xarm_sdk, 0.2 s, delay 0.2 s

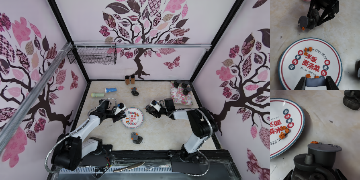R 328 -82 56, 32 76 -57, 92 -39 -1, 55. L 232 141 134, 30 -79 -53, -92 -39 6, 29. Camera -145 37 903, 63 4 -78, 7 -100 1
right.set_servo_cartesian([328.0, -82.2, 55.6, -179.1, -55.2, 66.2])
right.set_gripper_position(502)
left.set_servo_cartesian([232.2, 141.2, 133.8, 173.4, -57.4, -61.2])
left.set_gripper_position(268)

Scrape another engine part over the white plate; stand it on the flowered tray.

right.set_servo_cartesian([328.5, -82.7, 46.5, -179.0, -55.2, 65.8])
right.set_gripper_position(129)
left.set_servo_cartesian([232.2, 141.2, 133.8, 173.5, -57.4, -61.2])
left.set_gripper_position(0)
